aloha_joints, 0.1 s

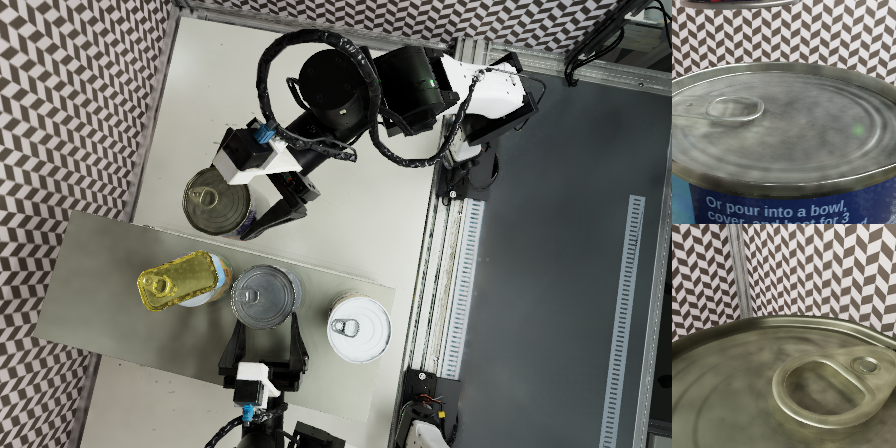R joints 29 100 141 -50 -19 -1, 368 -43 544, 66 73 -17, 74 -68 -4, 73. L joints -9 79 74 5 73 -1, 318 98 415, 15 -99 0, -99 -15 3, 70. Camera 232 4 1038, 3 -9 -100, -98 -18 -1
[-0.155, 1.370, 1.284, 0.095, 1.279, -0.019, 0.74, 0.506, 1.748, 2.455, -0.865, -0.324, -0.023, 0.77]

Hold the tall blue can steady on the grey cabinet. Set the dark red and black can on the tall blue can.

[-0.155, 1.370, 1.284, 0.095, 1.279, -0.019, 0.33, 0.514, 1.738, 2.461, -0.819, -0.325, -0.025, 0.34]
